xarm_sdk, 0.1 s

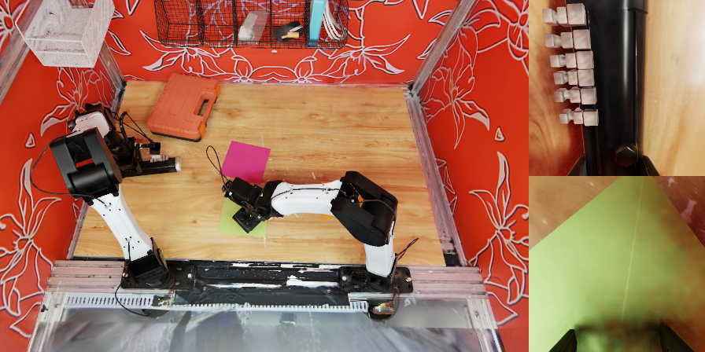R 186 60 16, 22 25 -94, 75 -66 0, 57. L 351 430 30, 4 -18 -98, -99 -12 -2, 39. Camera -180 11 937, 48 0 -88, 1 -100 1
right.set_servo_cartesian([186.0, 59.6, 16.0, 180.0, -19.3, 49.0])
right.set_gripper_position(561)
left.set_servo_cartesian([351.3, 429.9, 30.5, -178.8, -10.5, -83.4])
left.set_gripper_position(378)

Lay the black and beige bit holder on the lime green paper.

right.set_servo_cartesian([193.4, 104.2, 11.2, 179.8, -18.8, 49.5])
right.set_gripper_position(556)
left.set_servo_cartesian([347.3, 426.9, 13.5, -180.5, -11.1, -82.2])
left.set_gripper_position(174)
